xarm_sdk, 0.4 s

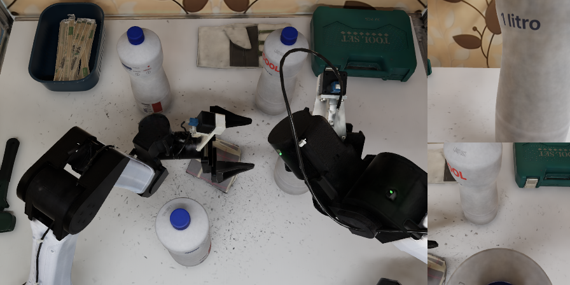R 273 -158 289, 78 -9 -62, -8 -100 4, 30. L 313 -60 133, 1 -100 4, -100 -1 2, 90. Camera -1 -2 854, 40 1 -92, 0 -100 -1
right.set_servo_cartesian([273.1, -157.9, 288.9, 176.4, -51.5, -1.7])
right.set_gripper_position(280)
left.set_servo_cartesian([313.4, -60.0, 133.1, 23.1, -87.6, 67.3])
left.set_gripper_position(850)

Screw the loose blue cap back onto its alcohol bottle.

right.set_servo_cartesian([219.0, -144.2, 288.9, 178.7, -50.9, -1.2])
right.set_gripper_position(127)
left.set_servo_cartesian([313.3, -60.0, 131.4, 29.2, -87.7, 61.8])
